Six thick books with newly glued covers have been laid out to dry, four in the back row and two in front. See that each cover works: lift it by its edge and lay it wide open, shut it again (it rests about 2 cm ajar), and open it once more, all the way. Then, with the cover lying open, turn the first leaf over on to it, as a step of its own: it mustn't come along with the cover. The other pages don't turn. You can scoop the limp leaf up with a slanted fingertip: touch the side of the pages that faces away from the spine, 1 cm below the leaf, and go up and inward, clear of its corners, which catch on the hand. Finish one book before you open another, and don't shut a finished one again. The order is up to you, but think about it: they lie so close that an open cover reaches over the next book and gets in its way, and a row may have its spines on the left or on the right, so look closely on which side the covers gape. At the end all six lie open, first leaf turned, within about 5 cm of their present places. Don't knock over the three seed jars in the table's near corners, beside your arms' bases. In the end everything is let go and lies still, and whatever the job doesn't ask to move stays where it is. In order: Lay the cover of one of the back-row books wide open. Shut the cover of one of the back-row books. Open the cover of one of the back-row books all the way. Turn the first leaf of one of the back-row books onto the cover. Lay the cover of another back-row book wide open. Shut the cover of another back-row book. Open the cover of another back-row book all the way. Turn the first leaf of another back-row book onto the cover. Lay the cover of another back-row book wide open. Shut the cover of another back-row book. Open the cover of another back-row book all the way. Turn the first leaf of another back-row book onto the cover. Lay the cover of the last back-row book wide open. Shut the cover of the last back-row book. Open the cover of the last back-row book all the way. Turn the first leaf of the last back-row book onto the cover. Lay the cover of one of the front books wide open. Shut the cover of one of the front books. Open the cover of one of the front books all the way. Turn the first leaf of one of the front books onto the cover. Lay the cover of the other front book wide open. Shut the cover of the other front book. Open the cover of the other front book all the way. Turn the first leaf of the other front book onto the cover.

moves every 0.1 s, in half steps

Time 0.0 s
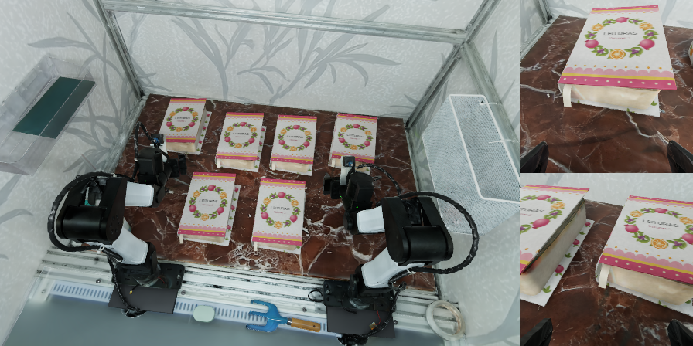C558 R573711383502542591599489503093 L426710400498550587600497504093

R505472491496502502500 L509490509497502512460
R508444481493504503500 L518480516494502525460
R510430480493506503500 L519474522494502529470
R522428476483510506500 L523462529494502538490
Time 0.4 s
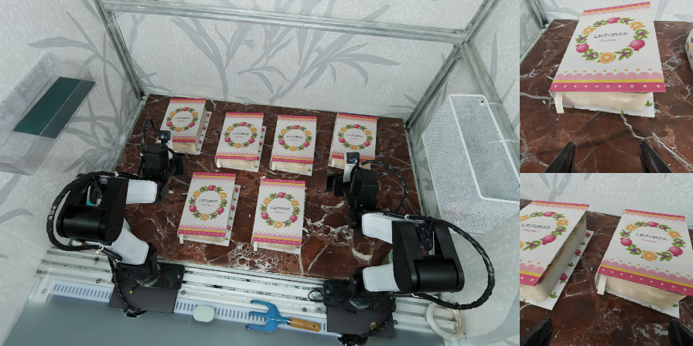C558 R573701381503540591599489502093 L430708402496551586600506501048

R533450467469514510500 L521462530490500545495
R531476463467514509500 L516470525491498537500
R537478461461514512500 L516476525488498541500
R541480461455516512500 L516488525486496544500
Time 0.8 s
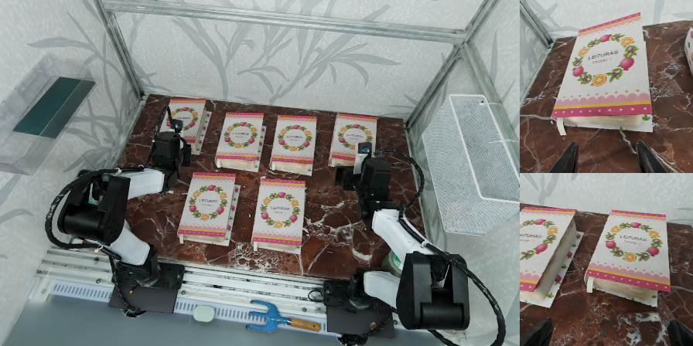C558 R579692378508550586600492496093 L435702407489552585597523498045

R542476467459516512500 L517490523486498540500
R539464466460518514500 L523484529487498544500
R538468460453518518500 L524482533486496551500
R528480465463514515500 L534484539484498556500
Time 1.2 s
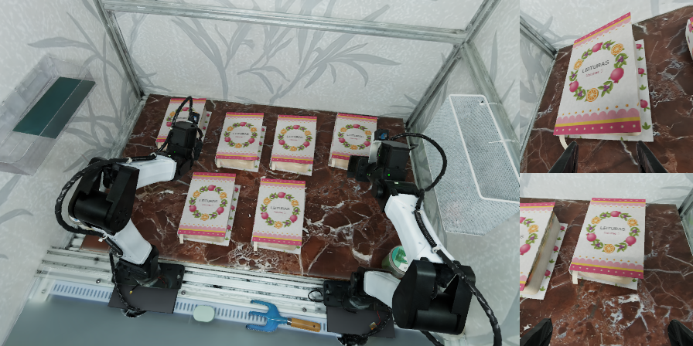C558 R587683376513563577599496487093 L441699413481553583591542494045

R512500470472510511500 L534486539484498560500
R497526470478504510500 L521494534484498560500
R494522478486502507500 L515502533485498562500
R498510490494502505500 L507512530485498562500
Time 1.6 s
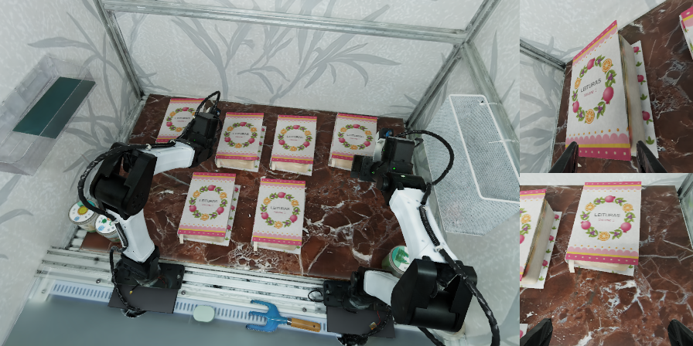C558 R587684373512570570599498485093 L448699420469551580576564488045

R499504494 L505518529485498562500
L500524518488498545500
L497524508494496529500
L495520503499496516500
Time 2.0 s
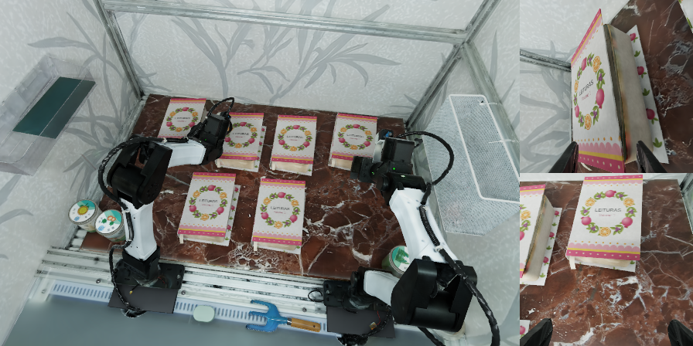C558 R587685372511572569599499485093 L449705422460549577561577482045

R501496502 L499514503502496510500
R502494504 L502510504503496505500
R501494502 L496510502503496505500
R501494502 L489510501502494504500
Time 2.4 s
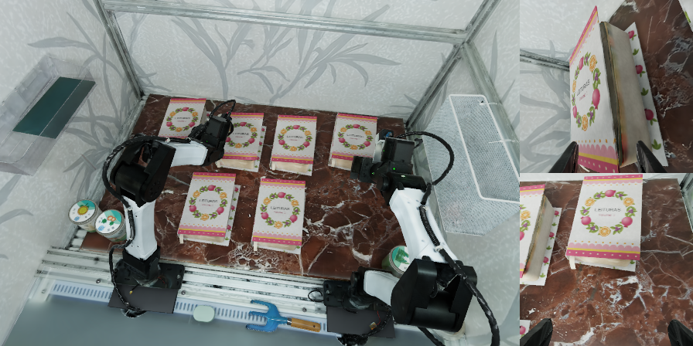C558 R587685372511572569599499484093 L449706423459548577560578483045

R501496502 L482508500500494504500
R501496502 L478512499500492504500
R501494502 L481514498498494505500
R501494502 L481512498498494505500
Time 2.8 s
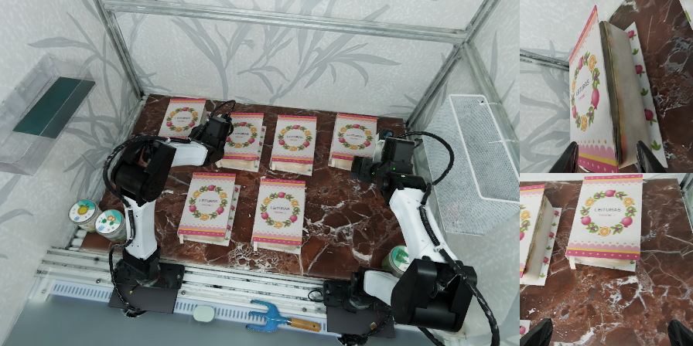C558 R587685372511572569599499484093 L449707423458548577560578483045

R501496502 L481510498500494504500
L484508499500494504500
L486506498500494504500
L487504500500494504500
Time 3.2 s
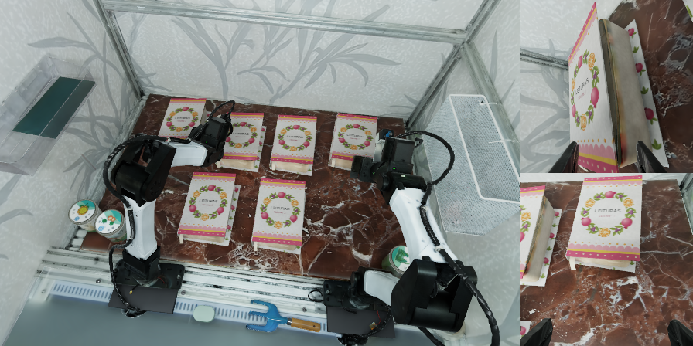C558 R587685372511571569599499484093 L449707423458548577559579483045

L487506500500494504500
L487504500499494503500
L491502500
L496498500
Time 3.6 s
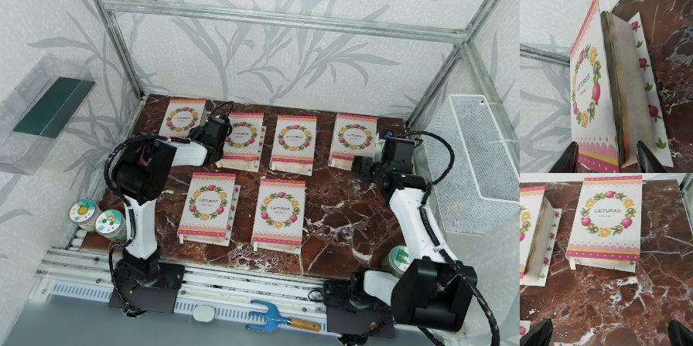C558 R587685372511571569599499484093 L447708422455548576558580484045

hold
hold
hold
L492502502
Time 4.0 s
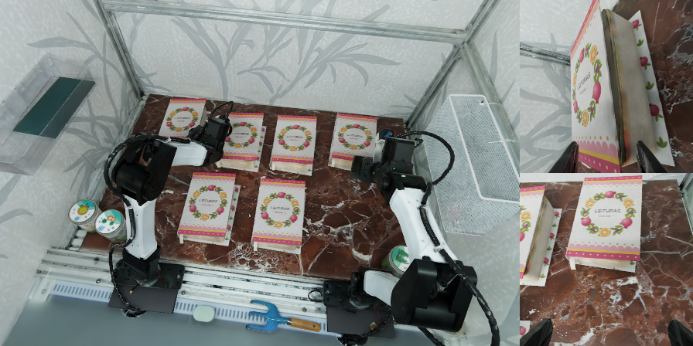C558 R587685372511571569599499484093 L446708422455548575558580484045

L482506504500496500500
L468506506500492500500
L457504507500490500500
L469482504500494500500
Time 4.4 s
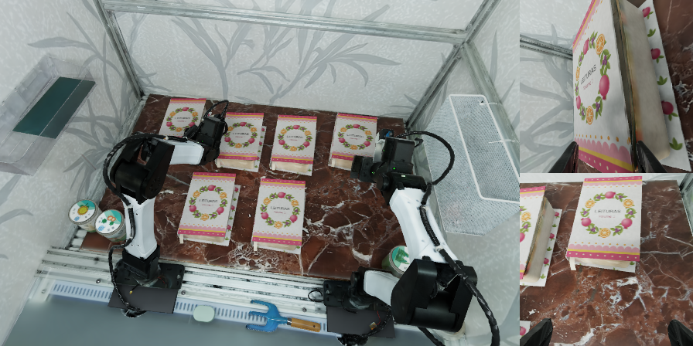C558 R587685373512571569599499484093 L441709423452548573559580486045

L483460501
L482450500501500484500
L471438505506498466500
L458422509512496450500
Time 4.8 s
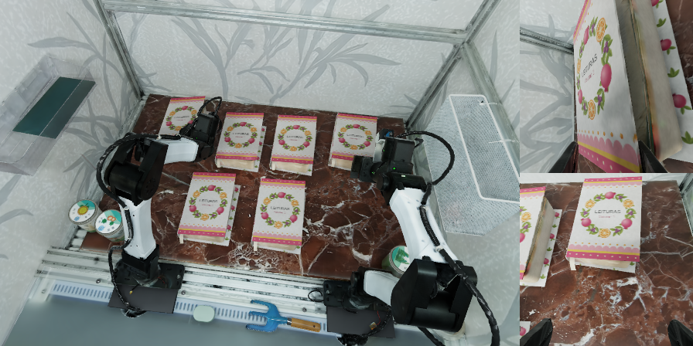C558 R587684373512571569599499484093 L437706423453553571564575486045

L453418509513496443500
L457426507514498440500
L461434505516502440500
L459442506518502440500
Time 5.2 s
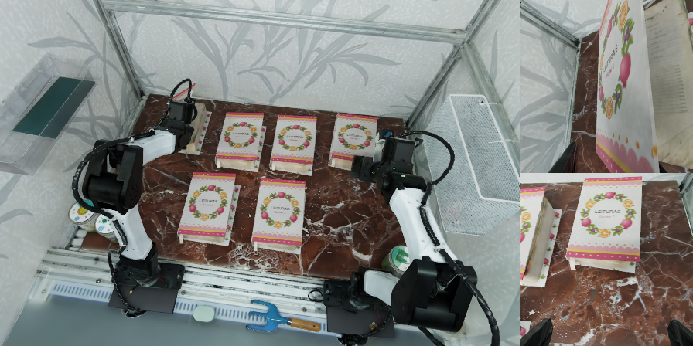C558 R587684373512571569599499484093 L426697424464560572583556495045

L458446504518502440500
L459458502519500442500
L462470498519500442500
L466480498522500443500
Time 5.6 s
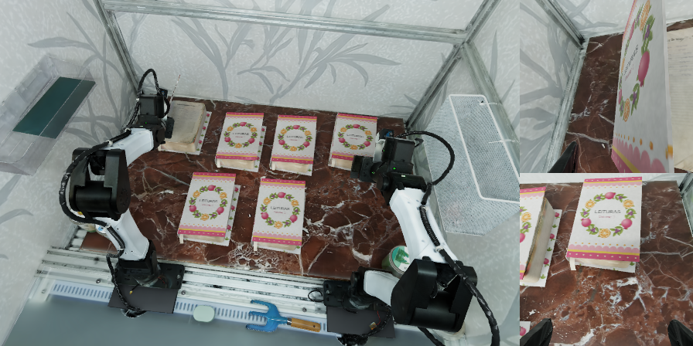C558 R587684373512571569599499484093 L414694424475562574594533504045

L469480504526500443500
L471480509531498443500
L474478515533496444500
L475482516534494446500
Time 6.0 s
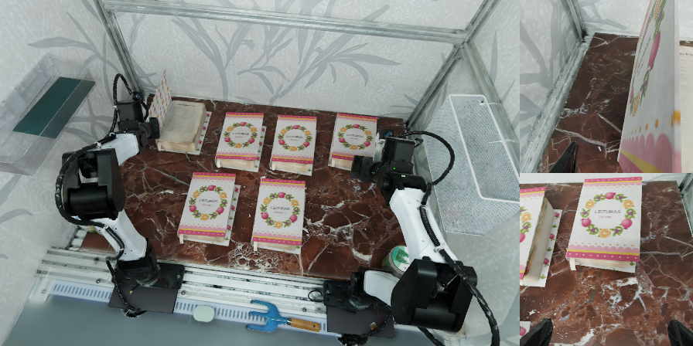C558 R587684373512571569599499484093 L405696424485561578599506514045

L474490521534492446500
L475506523533492447500
L475520523530492446500
L480532518527492445500
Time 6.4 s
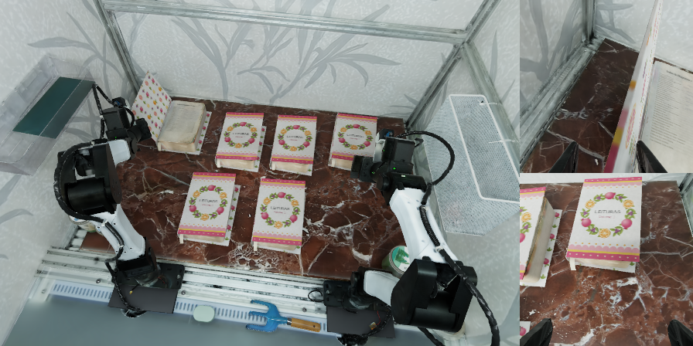C558 R587684373512571569599499484093 L397701425491555583595479524045

L482530517528492447500
L494510516524498462500
L501506515523500465500
L504502514522500467500
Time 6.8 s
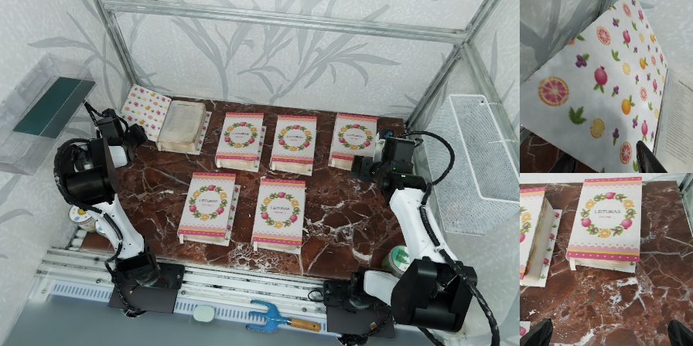C558 R587684373512571569599499484093 L393709426495552585586459531045

L504504514523500469500
L508498512518504478500
L511496510517506481500
L511492510516506483500
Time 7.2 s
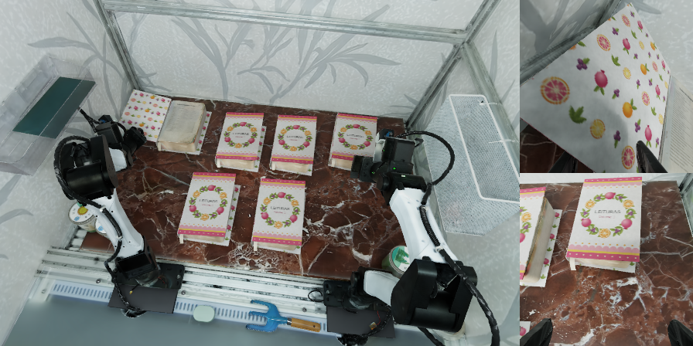C558 R587684373512571569599499484093 L392713426498549587579447532045

L512496507516506483500
L512500506515506484500
L510504502510506484500
L510504502511506486500
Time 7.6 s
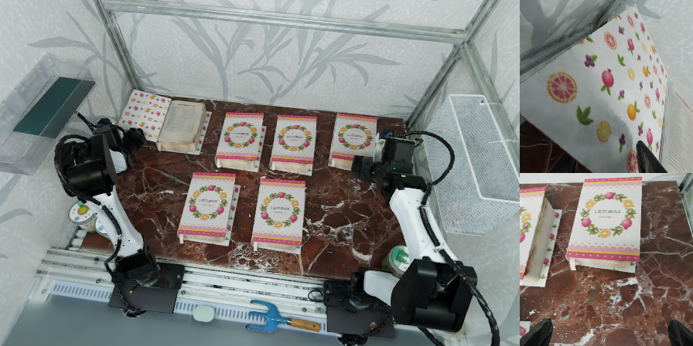C558 R587684373512571569599499484093 L392715427500547588574440532045

L510504502509506487500
L512500501509506491500
L512494501508508494500
L512492501508508498500
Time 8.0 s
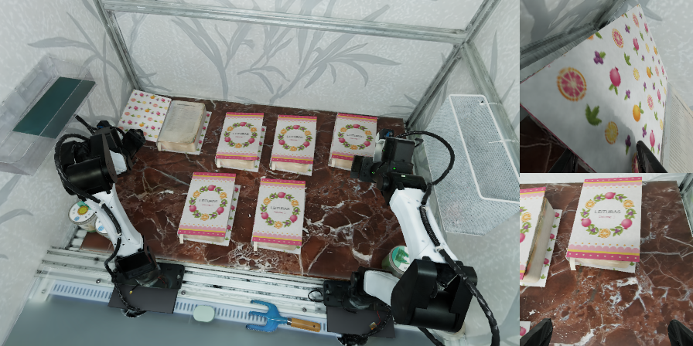C558 R587684373512571569599499484093 L391716427502545589570436531045

L512492501506508499500
L511494499506508499500
L513494498506508499500
L511494499504506500500
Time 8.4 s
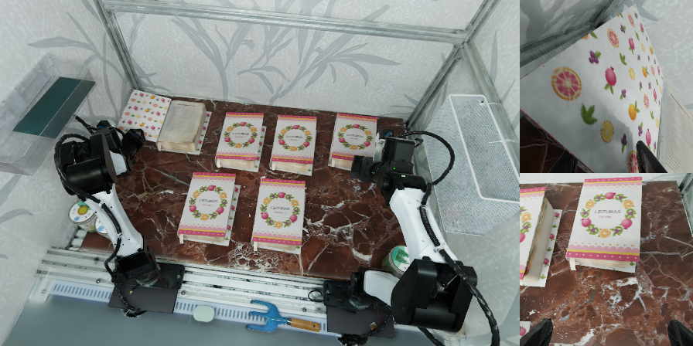C558 R587684373512571569599499484093 L392715427504544590570435529045

L506496499
L504496500
hold
hold
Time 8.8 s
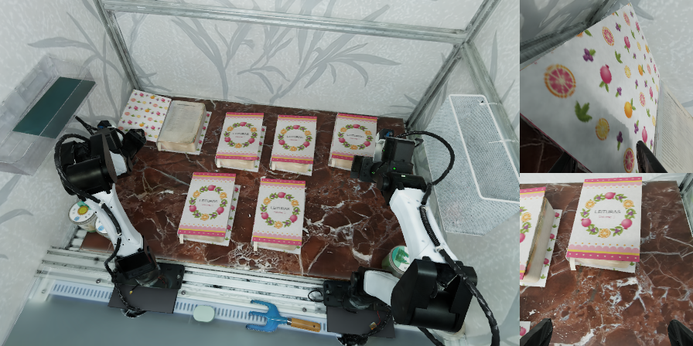C558 R587684373512571569599499484093 L393715427505543590570435527045

hold
hold
L503474501500502513500
L507448501497504526500
L512426501496506537500
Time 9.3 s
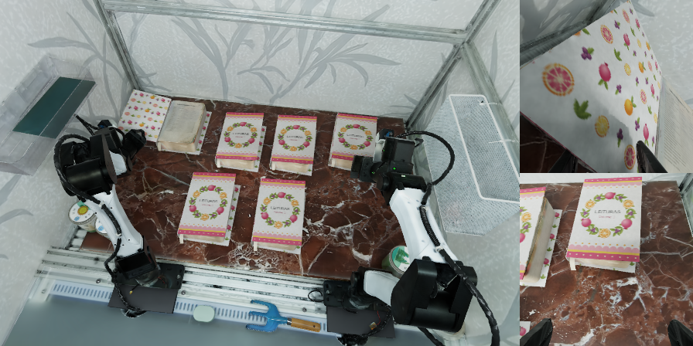C558 R587684373512571569599499484093 L393714426504545589574439527045

L514402502496508544500
L522404505494512549500
L528410507494514554500
L534414506493516556500
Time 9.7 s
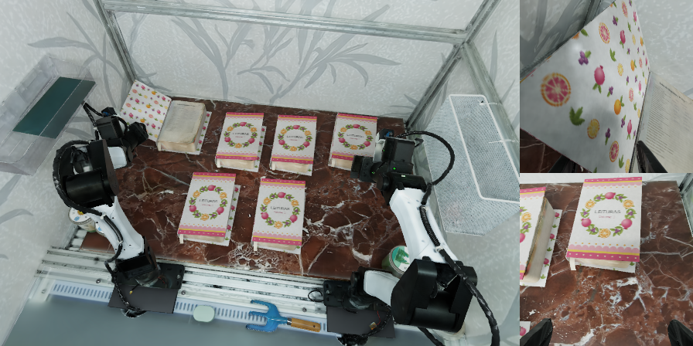C558 R587684373512571569599499484093 L397704426500549587587458525045

L539414504492516557500
L545420501492518557500
L546426498490518558500
L546442494487518557500
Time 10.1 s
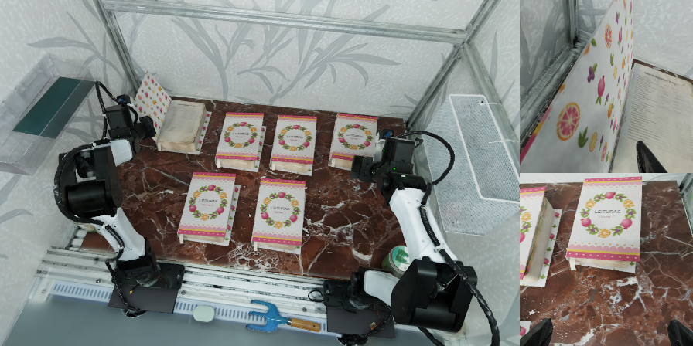C558 R587684373512571569599499484093 L405696426496554584597483515045

L546454489484516556500
L545466488484514556500
L545472488482512555500
L546474489484510556500
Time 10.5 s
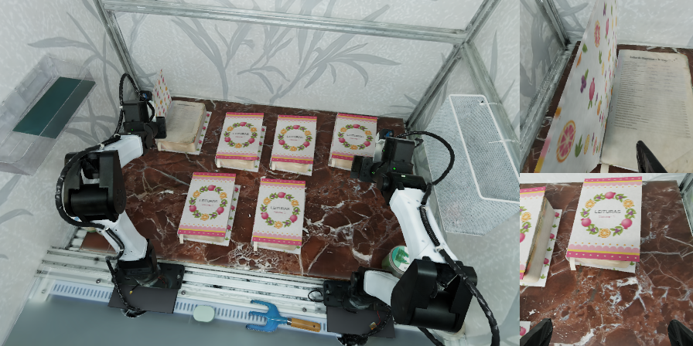C558 R587684373512571569599499484093 L415695425491559580599509504045

L545474492484508556500
L547480491485506558500
L548488493485504558500
L546504494485502558500
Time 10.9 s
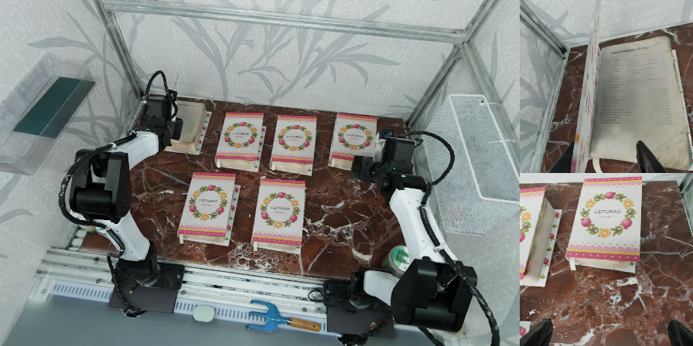C558 R587684373512571569599499484093 L426693424482561577594535494045

L541522494483500559500
L534536493484496560500
L528536493489496561500
L519526498494494558500
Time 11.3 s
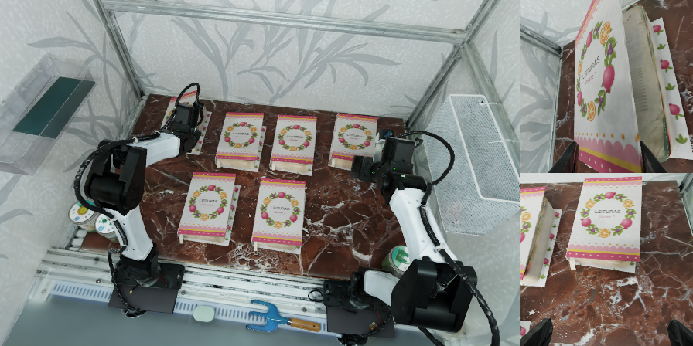C558 R587684373512571569599499484093 L435702423469561573580558485045

L511514504501494553500
L501498506505492538500
L499494507507492534500
L501492506508492532500
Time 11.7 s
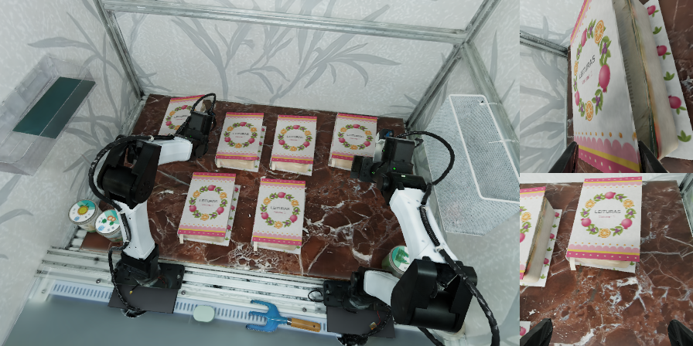C558 R587684373512571569599499484093 L438707423459555572567572483045

L503496505507492530500
L499500503506494522500
L495500503506494513500
L493494503506494508500
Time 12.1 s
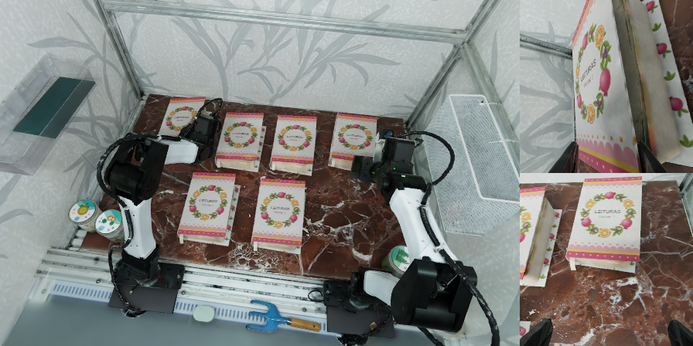C558 R587684373512571569599499484093 L439708423454551573560578483045

L496500500505492506500
L501504497504494505500
L505506496504494505500
L505504496502494504500
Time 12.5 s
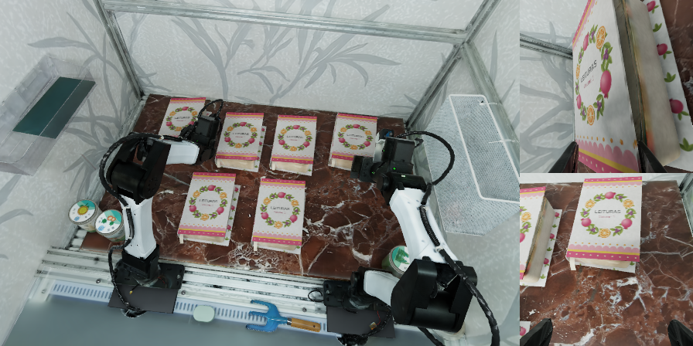C558 R587684373512571569599499484093 L439709423453549573559579484045

L503502496502494504500
L500500496504494503500
L500496496503494501500
L499496498503494501500
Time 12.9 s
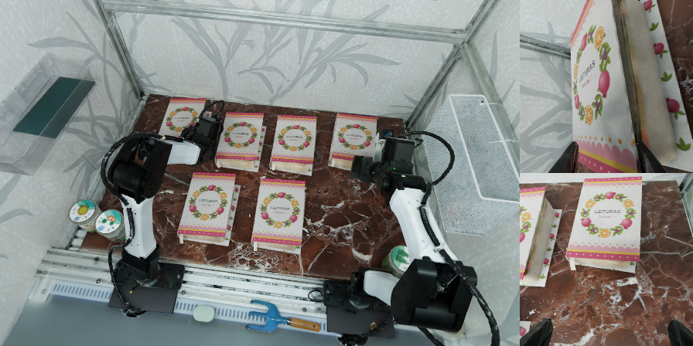C558 R587684373512571569599499484093 L440710423453549573559579484045

L498496496503494501500
L499496498503494501500
hold
hold
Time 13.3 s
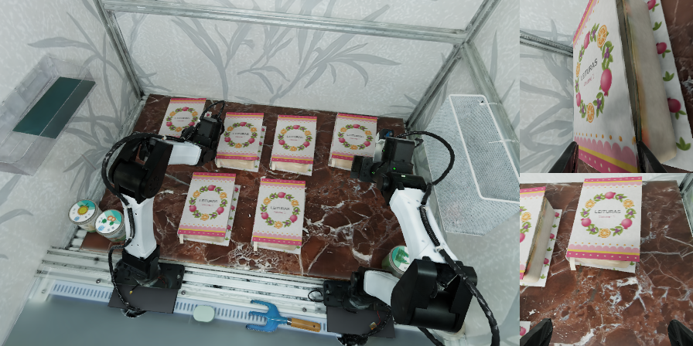C558 R587684373512571569599499484093 L440710423451548573559580487045

hold
hold
hold
hold
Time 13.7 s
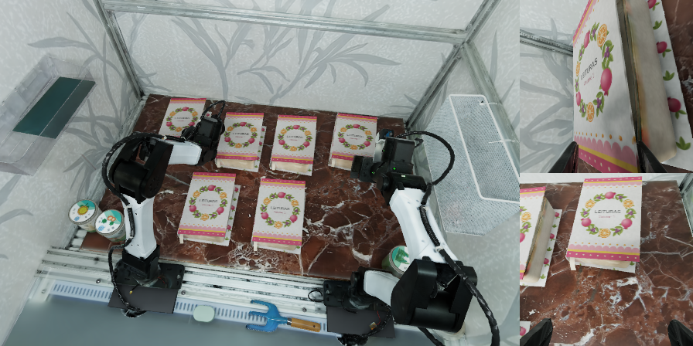C558 R587684373512571569599499484093 L440710423451549572559580487045

hold
hold
L498474501
L498452501
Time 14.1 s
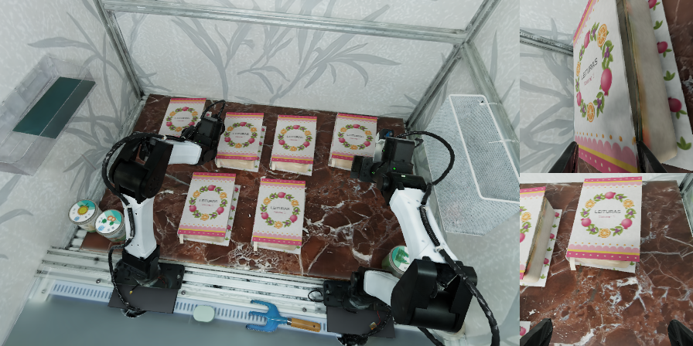C558 R587684373512571569599499484093 L440709423451549572559580486045

L483444501501500484500
L469438504504498467500
L460430504510498451500
L449428504511496444500
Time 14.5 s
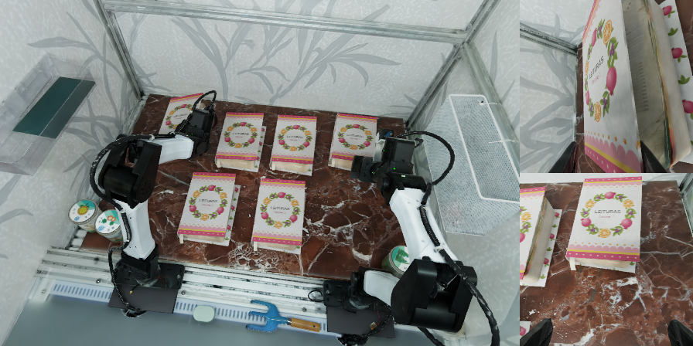C558 R587684373512571569599499484093 L435702424456554572569572489045

L448436502512498441500
L452444501511500439500
L451454499513500439500
L448458498514500440500
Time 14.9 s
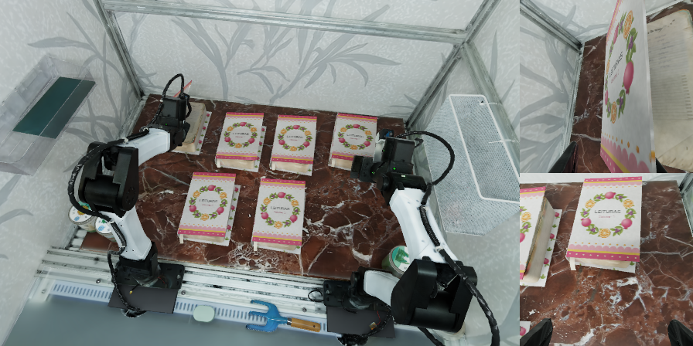C558 R587684373512571569599499484093 L423694425467559573586551498045

L450468497517500441500
L454474495518500440500
L461486496521500441500
L464490499524500442500
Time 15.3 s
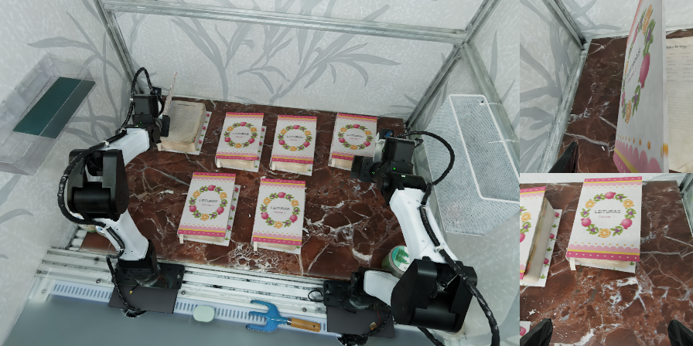C558 R587684373512571569599499484093 L412693425478562576596526507045

L469492504526498443500
L468492506529496444500
L469496510531494443500
L468504513530492446500
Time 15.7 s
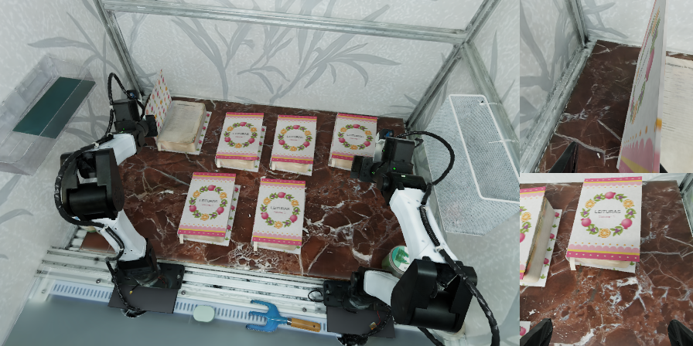C558 R587684373512571569599499484093 L403694425486558580599500517045

L472520515527492445500
L472534515525492446500
L476544511525492444500
L477544508525492444500
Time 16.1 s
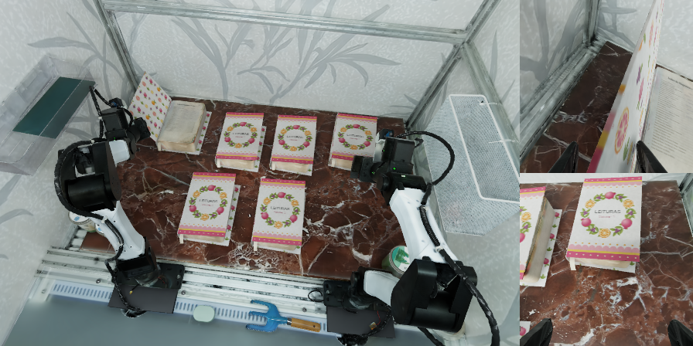C558 R587684373512571569599499484093 L396702427491553584593474526045

L492522506521498459500
L498518505521500464500
L503514505520500466500
L502518504520502466500
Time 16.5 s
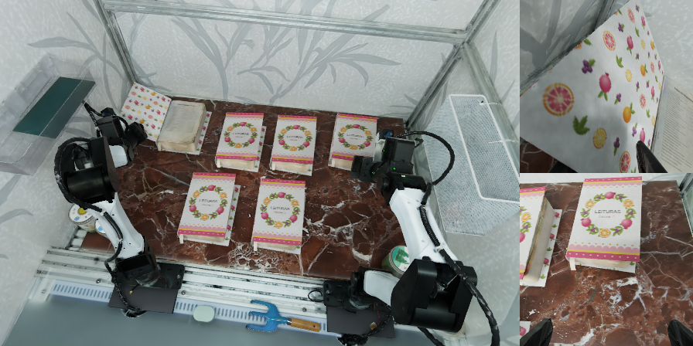C558 R587684373512571569599499484093 L393708427495550586584456531045

L505512502515504475500
L509508500514506478500
L511504499513506481500
L511506499513506481500
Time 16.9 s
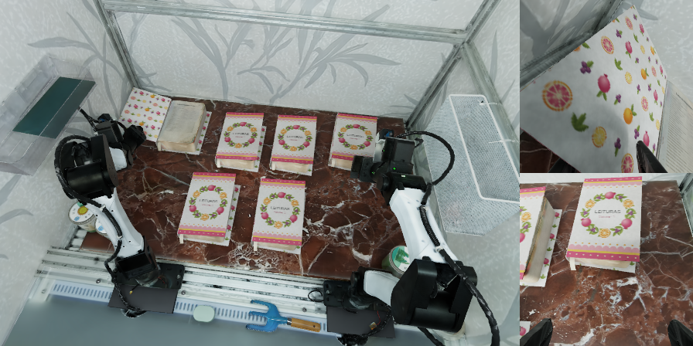C558 R587684373512571569599499484093 L391712427497548588578446532045

L513508498511508481500
L513508498509508482500
L512510497510508484500
L511510495508508485500
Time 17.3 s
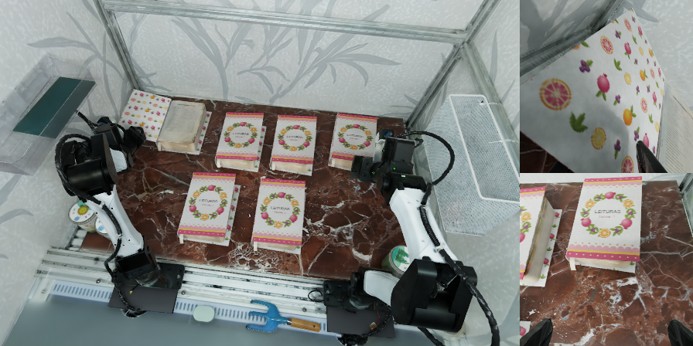C558 R587684373512571569599499484093 L392714428500546589573439531045

L508508494508506489500
L509504491506506493500
L511500490505508496500
L511500490504508498500
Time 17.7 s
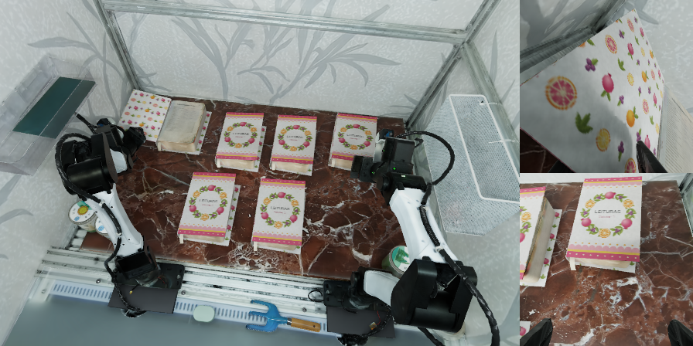C558 R587684373512571569599499484093 L392715428501544590571436531045

L511502490504508498500
L509502491504508498500
L507500492504506498500
L505498496
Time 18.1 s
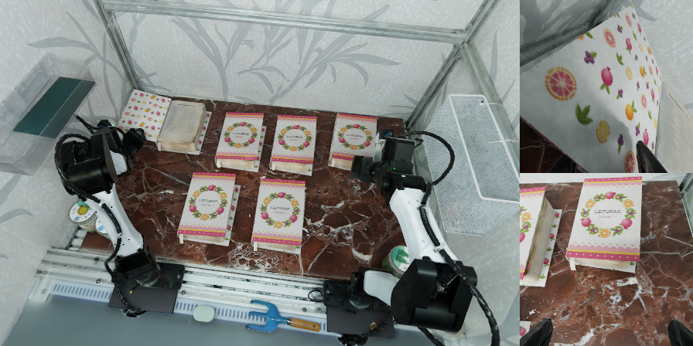C558 R587684373512571569599499484093 L392715427504543590571435528045

L504498498
hold
hold
hold
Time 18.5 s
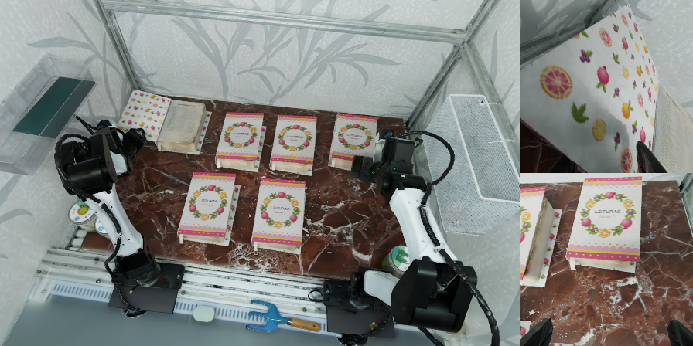C558 R587684373512571569599499484093 L393715427505542590571435527045

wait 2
L500474467
L501446436
L511418444496504511500
L521392475498508523500
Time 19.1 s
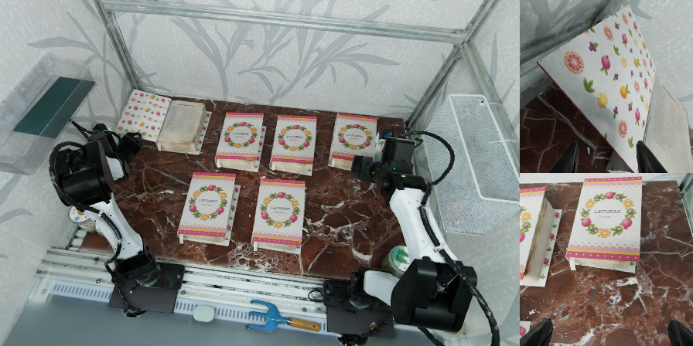C558 R587684373512571569599499484093 L393708419504544590572436528045

L542412500491514533500
L555446503481514540500
L568476508475516545500
L568488508472514549500
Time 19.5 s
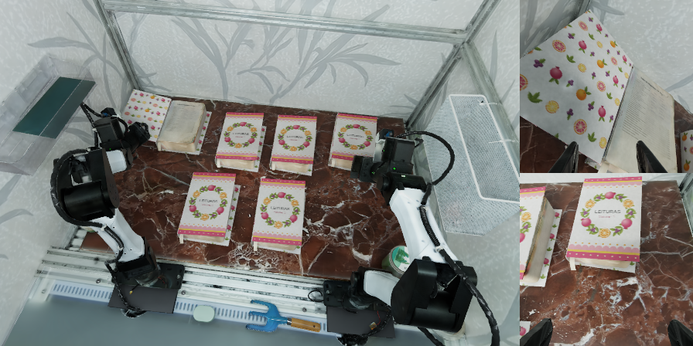C558 R587684373512571569599499484093 L403700421504549587585452523045

L566486513476512551500
L562480515477510550500
L560474518480508551500
L557472522482508551500
